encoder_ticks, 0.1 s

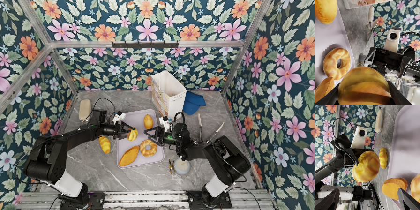R joints 30 93 29 55 -45 71, 275 -11 158, 25 96 -13, 17 -18 -97, 90. L joints -11 93 47 -3 69 -37, 301 86 148, 4 -96 -29, -9 -29 95, 61. Camera -124 -52 893, 63 -1 -77, -1 -100 0
2393,3102,2375,2672,1538,2856,90,1922,3105,2586,2015,2828,1627,61

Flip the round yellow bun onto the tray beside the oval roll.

2407,3165,2355,2924,1528,2946,90,1918,3159,2469,2460,2904,1275,55
